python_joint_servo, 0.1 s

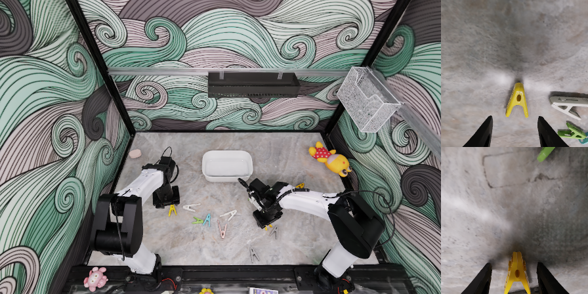R joints 42 98 55 -47 0 13, 205 -119 13, 0 0 -100, 49 -87 0, 49. L joints -5 92 58 -56 0 -19, 262 280 52, -1 1 -100, 23 -97 -1, 49. Camera -118 74 872, 65 -1 -76, 0 -100 1
right.servo_j([0.732, 1.718, 0.961, -0.823, -0.008, 0.219])
right.gripper.move(0.049)
left.servo_j([-0.093, 1.612, 1.009, -0.984, -0.003, -0.330])
left.gripper.move(0.049)

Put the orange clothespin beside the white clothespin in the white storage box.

right.servo_j([0.728, 1.727, 0.952, -0.827, -0.007, 0.214])
right.gripper.move(0.048)
left.servo_j([-0.100, 1.629, 0.997, -0.936, -0.003, -0.313])
left.gripper.move(0.048)
